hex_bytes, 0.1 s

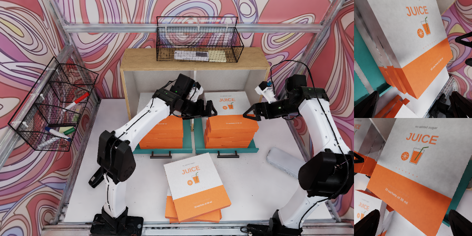R 318 619 524, -56 74 37, 81 40 43, 92. L 116 623 527, 71 67 23, 70 -61 -37, 93. Camera 870, 0 78 63, 100 0 0

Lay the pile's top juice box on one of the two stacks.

79778A7FC82A7EA80708E7587F57B883B8137F0090
